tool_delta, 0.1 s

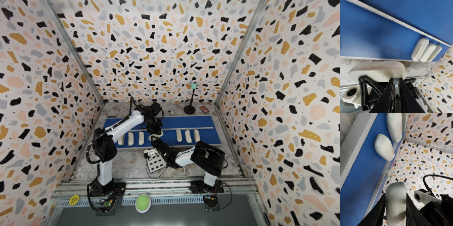R -90 753 414, -55 23 80, -35 -94 4, 35. L -51 705 435, 36 93 -2, 87 -33 35, 11. Camera 873, 2 75 66, 100 -3 0

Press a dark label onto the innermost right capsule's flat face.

R500499499500500499484 L497496485501502499495
